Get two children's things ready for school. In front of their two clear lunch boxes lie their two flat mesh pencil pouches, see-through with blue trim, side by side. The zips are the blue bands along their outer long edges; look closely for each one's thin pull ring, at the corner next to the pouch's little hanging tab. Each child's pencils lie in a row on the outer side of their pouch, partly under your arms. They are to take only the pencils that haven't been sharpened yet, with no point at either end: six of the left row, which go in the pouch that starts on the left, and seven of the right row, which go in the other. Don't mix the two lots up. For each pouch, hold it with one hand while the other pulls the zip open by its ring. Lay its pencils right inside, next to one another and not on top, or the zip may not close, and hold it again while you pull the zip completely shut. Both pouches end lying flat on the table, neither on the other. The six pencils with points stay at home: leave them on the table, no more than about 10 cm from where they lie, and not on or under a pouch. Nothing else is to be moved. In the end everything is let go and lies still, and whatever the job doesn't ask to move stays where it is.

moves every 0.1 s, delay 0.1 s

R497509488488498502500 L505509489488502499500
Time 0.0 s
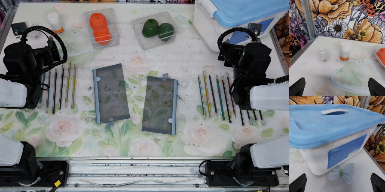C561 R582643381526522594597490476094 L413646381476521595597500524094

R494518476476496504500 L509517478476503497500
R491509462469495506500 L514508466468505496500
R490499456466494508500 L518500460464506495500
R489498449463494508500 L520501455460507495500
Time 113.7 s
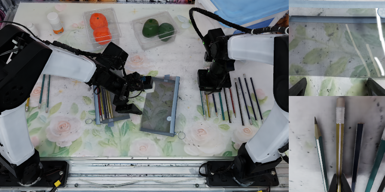C561 R558677352501600501600499500006 L502677342570571491487501401089

R501500499500500500495
R499490496498500502495
R496479493496500504495
R484473494500500515495
R473469497504501527495
R464465496509503539495
R461466492510504545495
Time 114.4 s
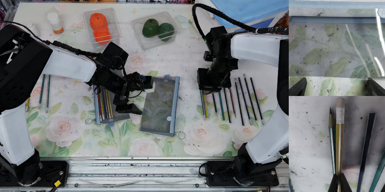C561 R554673350488599500599512498006 L502677342570571491487501401089

R459469490511503548495
R458470494513503549495
R460473496514503549495
R463475496515503548495
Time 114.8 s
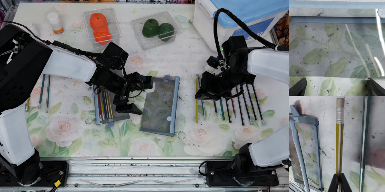C561 R546669343449586506585551492006 L502677342570571491487501401089

R470481498514504540495
R477484500512504533495
R478488509511503520495
R477493514509502511495
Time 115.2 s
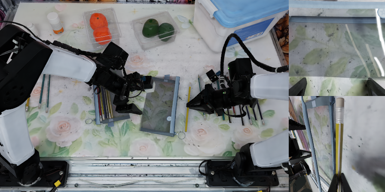C561 R539671336424564512563577488006 L502677342570571491487501401089

R479496511507499506495
R481498504504497505495
R490496504503498504495
R494493505504499503495
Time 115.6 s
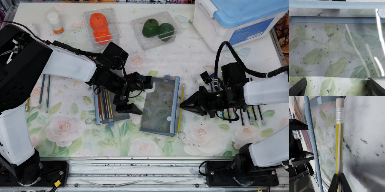C561 R534673336421560513559580489006 L502677342570571491487501401089

R496492506504499503495
R497492505504499503495
R497492505504499503495
R497492505504499503495
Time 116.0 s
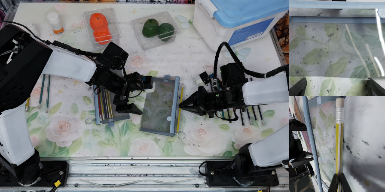C561 R534673336421560513559580489006 L502677342570571491487501401089

R497492504504499502495
R497493503503499502495
R498494502503499502495
R498495502
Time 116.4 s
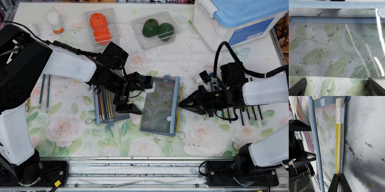C561 R533672337420559514558581490006 L502677342570571491487501401089

R499496502
R500498501
hold
hold
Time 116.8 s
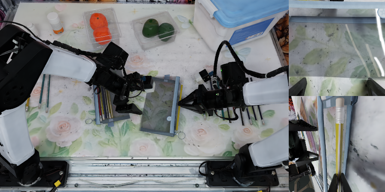C561 R533671337419557515557582492006 L502677342570571491487501401089

hold
R495503505
R489505509
R487509508
R489514507
R494513506
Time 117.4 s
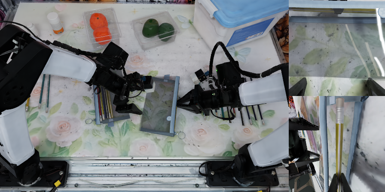C561 R529672338418556513556583494006 L502677342570571491487501401089

R498514503499502498495
R499512501498502498495
R498511501497503497495
R496509500497502497495
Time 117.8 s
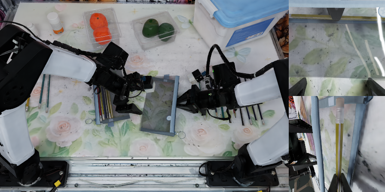C561 R528673339418555513555583494006 L502677342570571491487501401089

R495509500497502497495
R498511497496502497495
R501513495495501496495
R507512495495502493495
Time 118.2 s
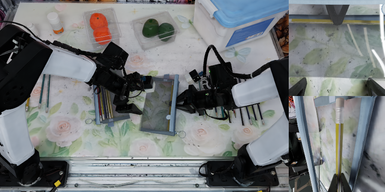C561 R526673338418556512555583494006 L502677342570571491487501401089

R511510495495502491495
R508506498497502492495
R504501503500501493495
R502500506502501495495
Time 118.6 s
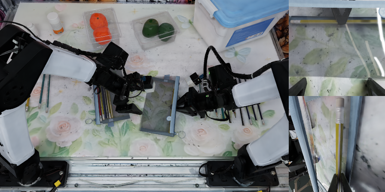C561 R527675336420560510559580490006 L502677342570571491487501401089

R502501506502500496495
R502502505501501496495
R502502504501501497495
R502502505501501497495
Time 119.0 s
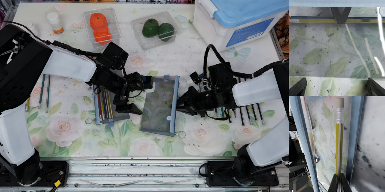C561 R527675337421561510560580490006 L502677342570571491487501401089

R502502505501501497495
R502501505
R501501503
hold
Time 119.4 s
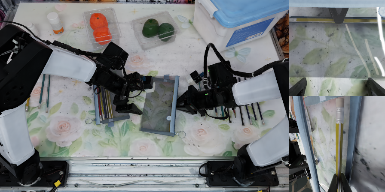C561 R527675338422562511561578491006 L502677342570571491487501401089

hold
hold
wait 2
R501502498499499499514
R502503496499498498505
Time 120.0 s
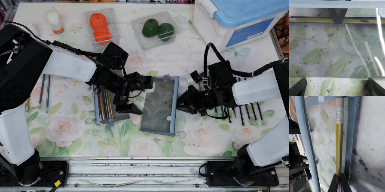C561 R527675338423563511562578491007 L502677342570571491487501401089

R505504494497498496500
R510506491495498493500
R519501487494498492500
R528497483493498491500
